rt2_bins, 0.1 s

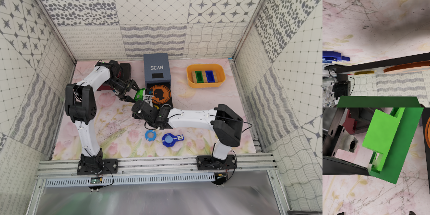R 252 82 164, 68 41 -61, 12 -88 -46, 56. L 346 105 134, -20 -73 -65, 94 -34 9, 70. Camera -187 -10 941, 49 -2 -87, -4 -100 0

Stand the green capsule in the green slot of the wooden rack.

0 128 124 132 131 132 123 96 128 127 128 128 128 128 86
